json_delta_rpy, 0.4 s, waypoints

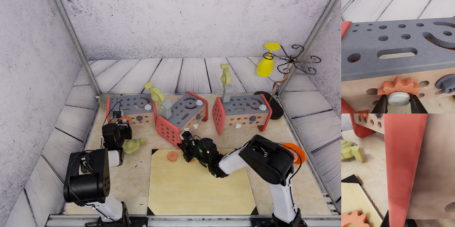R 352 70 50, 63 71 -33, 75 -66 0, 13. L 430 347 123, 95 0 -30, 0 -100 0, 26. Camera -125 94 848, 65 2 -76, 1 -100 -2

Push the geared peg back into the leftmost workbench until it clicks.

{"right": {"position": {"x": 35.3, "y": 32.1, "z": 0.5}, "rotation": {"roll": -0.2, "pitch": 1.2, "yaw": -21.3}, "grip": 0.00}, "left": {"position": {"x": -1.4, "y": -2.6, "z": 0.1}, "rotation": {"roll": -0.2, "pitch": -0.3, "yaw": -1.7}, "grip": 0.10}}
